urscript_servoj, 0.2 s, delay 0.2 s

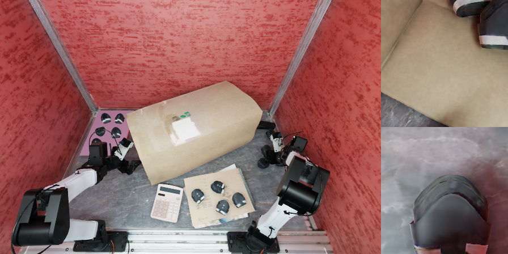R joints -32 101 57 -13 -24 -31, 382 -467 53, 62 7 -78, 11 -99 0, 54. L joints 3 79 33 2 32 26, 340 228 89, 63 -51 -59, -62 -78 1, 89. Camera -122 -45 878, 64 -1 -77, 0 -100 1
servoj([-0.5541, 1.7689, 0.9978, -0.2287, -0.4163, -0.5408]) # right
rq_move(104) # right
servoj([0.0444, 1.3797, 0.5750, 0.0405, 0.5646, 0.4504]) # left
rq_move(5) # left

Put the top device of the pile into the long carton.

servoj([-0.3220, 1.3376, 0.7774, -0.3707, -0.2507, -0.4236]) # right
rq_move(217) # right
rq_move(2) # left
